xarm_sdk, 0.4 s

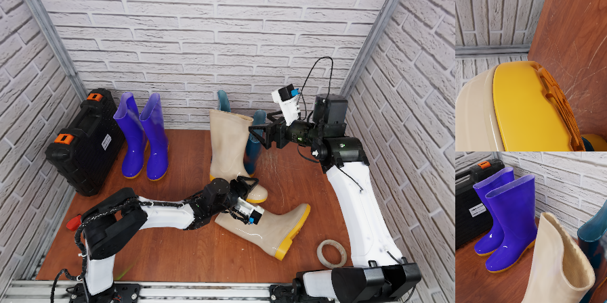R 366 -155 421, 60 74 -31, 74 -66 -14, 89. L 313 -155 155, 54 -80 -26, -20 18 -96, 71. Camera -111 -42 868, 64 -3 -77, 0 -100 4
right.set_servo_cartesian([365.9, -155.2, 420.6, -155.5, -70.3, 25.1])
right.set_gripper_position(807)
left.set_servo_cartesian([313.2, -155.0, 155.4, -105.2, -3.8, -144.7])
left.set_gripper_position(645)

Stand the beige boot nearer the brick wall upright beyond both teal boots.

right.set_servo_cartesian([366.0, -155.3, 420.5, -155.6, -70.3, 25.1])
right.set_gripper_position(814)
left.set_servo_cartesian([317.9, -157.9, 198.1, -97.4, -2.7, -145.2])
left.set_gripper_position(279)
